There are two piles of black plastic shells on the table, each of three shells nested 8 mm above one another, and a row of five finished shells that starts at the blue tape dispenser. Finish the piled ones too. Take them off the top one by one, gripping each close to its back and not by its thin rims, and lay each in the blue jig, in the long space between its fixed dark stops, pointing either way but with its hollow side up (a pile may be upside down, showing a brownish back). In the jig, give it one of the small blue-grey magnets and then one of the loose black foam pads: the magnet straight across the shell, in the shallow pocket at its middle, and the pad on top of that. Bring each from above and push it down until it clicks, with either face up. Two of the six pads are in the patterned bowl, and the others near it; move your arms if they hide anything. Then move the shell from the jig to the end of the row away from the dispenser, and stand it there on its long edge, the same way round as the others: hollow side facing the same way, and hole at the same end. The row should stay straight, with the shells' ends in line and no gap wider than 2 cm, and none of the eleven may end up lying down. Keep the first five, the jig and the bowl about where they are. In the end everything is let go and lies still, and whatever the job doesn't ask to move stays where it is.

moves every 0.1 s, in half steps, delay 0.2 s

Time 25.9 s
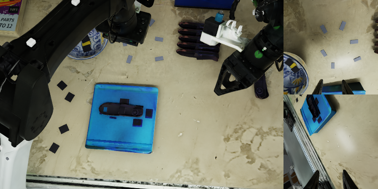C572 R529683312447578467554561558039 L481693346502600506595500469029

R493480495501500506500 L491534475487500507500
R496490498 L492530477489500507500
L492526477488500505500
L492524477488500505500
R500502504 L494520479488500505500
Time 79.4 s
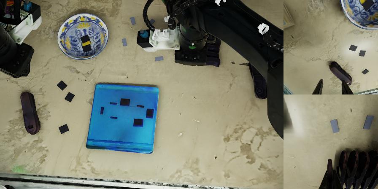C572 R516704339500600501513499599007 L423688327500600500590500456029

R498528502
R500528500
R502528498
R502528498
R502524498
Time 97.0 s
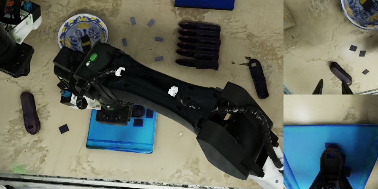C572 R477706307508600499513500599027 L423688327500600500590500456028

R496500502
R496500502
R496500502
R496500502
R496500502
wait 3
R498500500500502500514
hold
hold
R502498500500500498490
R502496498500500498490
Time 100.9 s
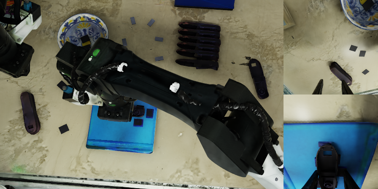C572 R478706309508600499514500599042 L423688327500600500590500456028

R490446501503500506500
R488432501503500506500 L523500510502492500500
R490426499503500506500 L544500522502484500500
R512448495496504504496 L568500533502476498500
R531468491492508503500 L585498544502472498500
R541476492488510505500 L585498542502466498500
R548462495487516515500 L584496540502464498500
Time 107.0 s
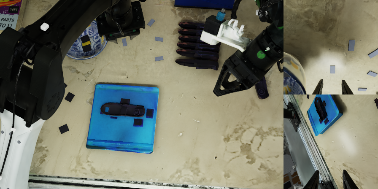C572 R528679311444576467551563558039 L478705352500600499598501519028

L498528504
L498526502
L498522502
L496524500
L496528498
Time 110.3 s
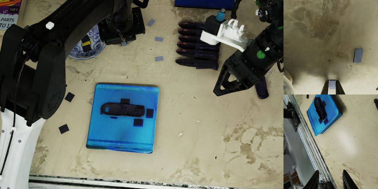C572 R528680311444576467551563558039 L478710354499600500598501519009

L503384468502506496492
L498418438498510498492
L494452406494516499492
L504454397499520494492
L515446412507522489492
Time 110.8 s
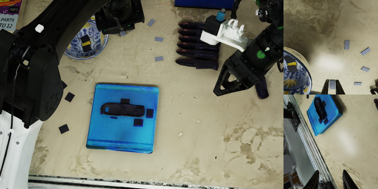C572 R528680311444576467551563558039 L477699352499600500598501519009

L524444423513522485492
L525450429514522482492
L521460428510522483492
L522462423510522481492
L524462421510524481492
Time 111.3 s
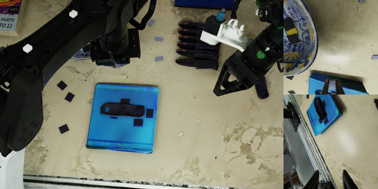C572 R528680311444576467551563558039 L475699332496600495600504507009

L523462425510522481492
L525460433510520481492
L522462443510518481492
L521466450508516483492
L518466456506514483492
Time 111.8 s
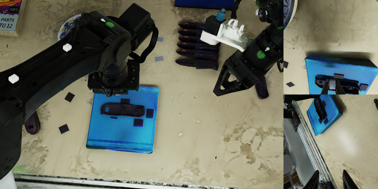C572 R528680311444576467551563558039 L476699315499600496600501494009

L518466464506512483492
L517466468507510485492
L516466476507508485492
L516472484507506485492
L515478490505504485492
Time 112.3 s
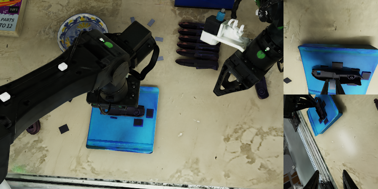C572 R528680311444576467551563558039 L476699309500600497599499489009

L515482492505504487492
L517484492505504487492
L515484492505504487492
L515482492505504489492
L515478492503504490492
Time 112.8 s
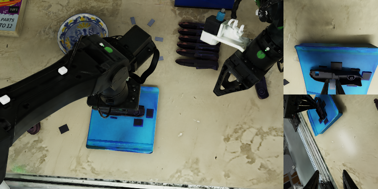C572 R528680311444576467551563558039 L476701309501600498599498488009

L515476492503504490492
L515474490503504490492
L515474490503504490492
L513476493503504490492
L508480495503502492492
L502488498
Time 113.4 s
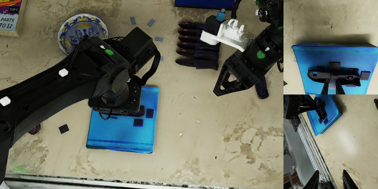C572 R528680311444576467551563558039 L477701308503600499599497487009

hold
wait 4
L498506502
L498512504
L498514504
L499516506
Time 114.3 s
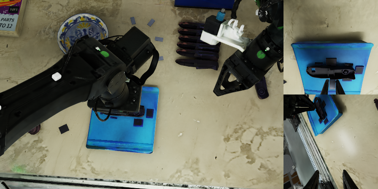C572 R528680311444576467551563558039 L478699308506600500599494486009

L499516506
L498514504
L498512504
L498510504
L498510502
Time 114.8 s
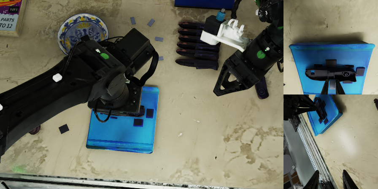C572 R528680311444576467551563558039 L478700308507600500599493486009

L498510502
L498510502
L496510502
L496508502
L498502502
hold
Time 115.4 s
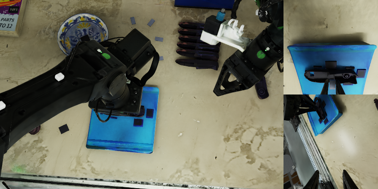C572 R528680311444576467551563558039 L478701308506600500599494486009

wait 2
L500506500
L498510500
L498516500
L498520500
L500514500
L500508500
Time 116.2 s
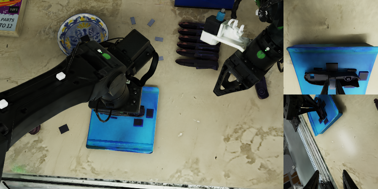C572 R528680311444576467551563558039 L478702308506600500599494486009

L500502500500500500519
L500502500500500500519
L500502500500500500515
hold
hold
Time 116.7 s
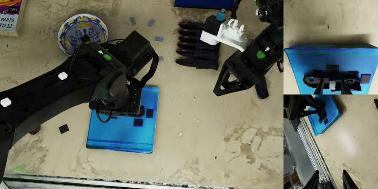C572 R528680311444576467551563558039 L478704308506600499599494486026

hold
L502476502502500498500
L505450506504500496500
L502454504
L504462504
L502470502506500497474
L502474500504500498474
L502474500504500498491
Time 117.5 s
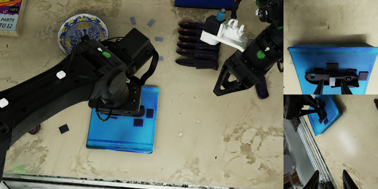C572 R528680311444576467551563558039 L478702308506600499599494486018

L504474502
L506474503504500496500
L506474503506500495500
L506482503504500496500
L506492501
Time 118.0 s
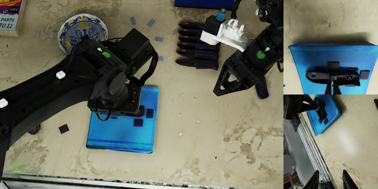C572 R528680311444576467551563558039 L477701308505600499599495486000

L504506500
L502516498
L502522498498500502500
L500524496
L499522494
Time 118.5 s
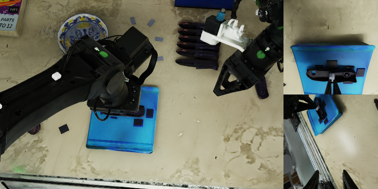C572 R528680311444576467551563558039 L478700309507600500599493486000

L497522494
L497522494
L497522494
L497522494
L497520494
L498516496
L498508496
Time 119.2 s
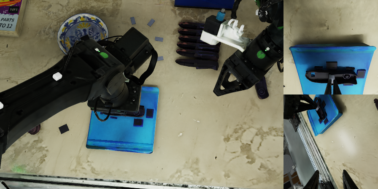C572 R528680311444576467551563558039 L478701308507600500599493486000

L500502500
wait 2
L500504500
L502508500
L502512498
L502516498
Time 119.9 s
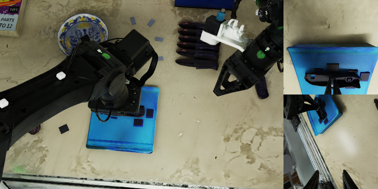C572 R528680311444576467551563558039 L477702308506600499599494486000

L500518496
L497518494496500502500
L497518492
L497522490494502505500
L495528488493502507500
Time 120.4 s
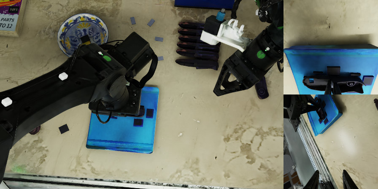C572 R528680311444576467551563558039 L477705308506600499599494486000

L493532489493502507500
L493530489493502507500
L493530489493502507500
L493530487493502507500
L493530489493502507500
L493530489493502507500
L493530489493502507500
L493530489493502507500
L493530489493502507500
L500502498500500502500
L509472509506500495500
L507464509506500495500
L507454507506500495500
L505440508506500495500
L503428506505500493500
L484436500504492496538
L463450494502484498538
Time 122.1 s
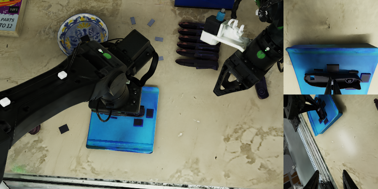C572 R528680311444576467551563558039 L478701309506600499599494486000

L438470484500472502524
L415486478498462504500
L428492479498466504500
L430492481499464506500
L428494485501462506500
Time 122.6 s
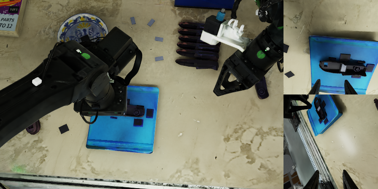C572 R528680311444576467551563558039 L469697306506600500600494499038

L434496487501466506500
L424496488503464506500
L424498488505464506500
L433498491505468506500
L443502496507472505500
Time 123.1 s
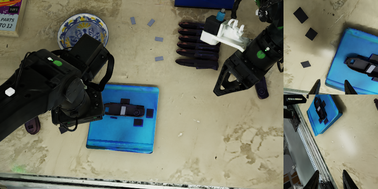C572 R528680311444576467551563558039 L457699302503600497598497521038

L456508499507476505500
L455514497505478506500
L460510500506480503500
L468506505508484503500
L475502507508488503500
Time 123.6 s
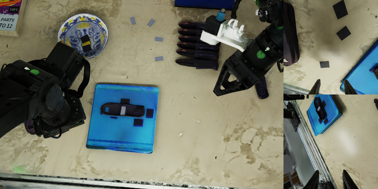C572 R528680311444576467551563558039 L447702299501600496593501537038

L483502508508492503500
L487504509508494501500
L489508509508496501500
L491508509508496501500
L493506511506498501500
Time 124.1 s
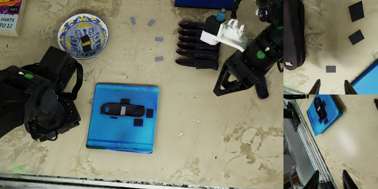C572 R528680311444576467551563558039 L444705298501600497591501542038

L493500509506498503500
L493498509504498504500
L490498505
L490498505
L490498505
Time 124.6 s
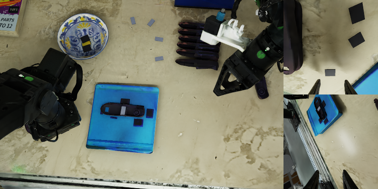C572 R528680311444576467551563558039 L444706299501600499591499542038

L490498503
L490498503
L492498503
L494498503
hold
hold
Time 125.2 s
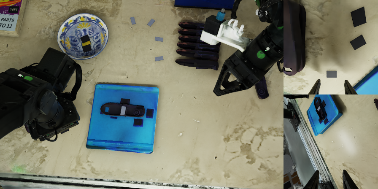C572 R528680311444576467551563558039 L443706300500600500590501543038

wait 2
L502508498
L500514498
L500518498502500498500
L500522500
L502522504
L505518506
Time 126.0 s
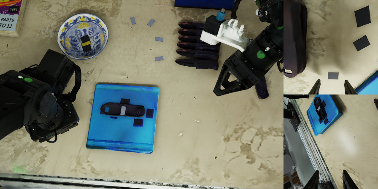C572 R528680311444576467551563558039 L442708299499600500590501543038

L505518506
L504520504
L504516502
L504512502
L504508502
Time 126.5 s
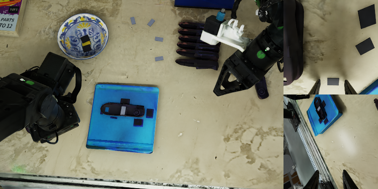C572 R528680311444576467551563558039 L443710299500600500590500543038

L502506500
L502506500
L502506498
L502506498
L502504498
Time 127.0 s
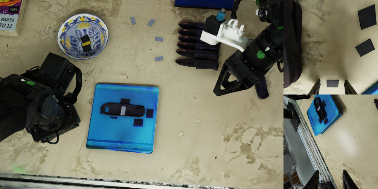C572 R528680311444576467551563558039 L443711300500600501590500543038

hold
hold
L502502500500500500462
L502502500500500500462
L504502502500500498483
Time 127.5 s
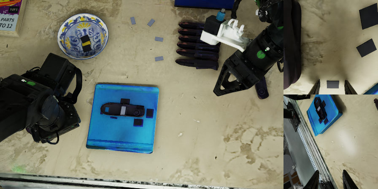C572 R528680311444576467551563558039 L442711299500600501590500543028

L506502501500500498483
L506502501500500498483
L507478507504500498490
L509452513506500495490
L509430511506500495490
L509412511508500495490
L506420503
L501436492
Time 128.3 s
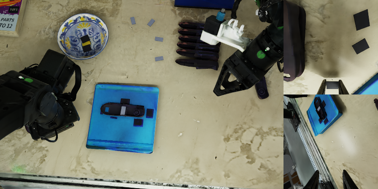C572 R528680311444576467551563558039 L443707301500600502590499543018

L517460490496510498490
L534474495496518498490
L563480506498530496490
L584484512498540496490
L567486511497532494490
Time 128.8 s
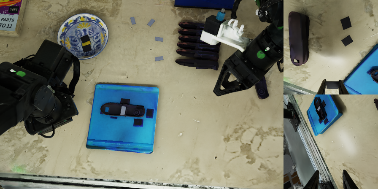C572 R528680311444576467551563558039 L445698301500600503592498540018

L570484513499534494490
L576484516499538492490
L564484516499532494490
L572482515499536492490
L570478513501536492490
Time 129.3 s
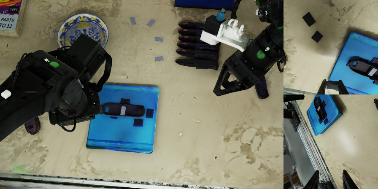C572 R528680311444576467551563558039 L458698304501600501598498519018

L568478513501532494490
L563480510499532494490
L553482507499528494490
L549484507497526494490
L545484503499524494490
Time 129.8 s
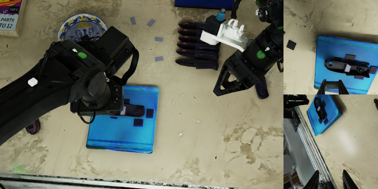C572 R528680311444576467551563558039 L470696307504600501600496501018

L540484502498520496490
L532486499498516496490
L524492498498512496490
L516500496498510496490
L514506495500508496490
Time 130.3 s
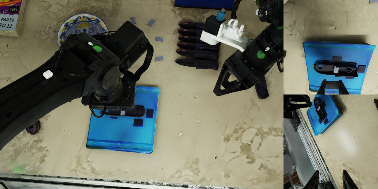C572 R528680311444576467551563558039 L475695309505600501599495490018

L516512494500506496490
L514512495500506496490
L514508495498506498490
L514504495
L514502495
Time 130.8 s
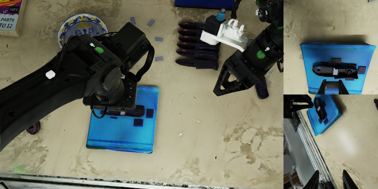C572 R528680311444576467551563558039 L476697309505600501599495489018

L514498495500504496490
L514496495500504496490
L512496497
L508498497
L504498502
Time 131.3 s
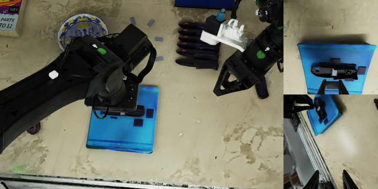C572 R528680311444576467551563558039 L477698308505600500599495488018

L502498502
L502498502
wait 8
L502504502
L502510502500502500490
L502512500
L502516500
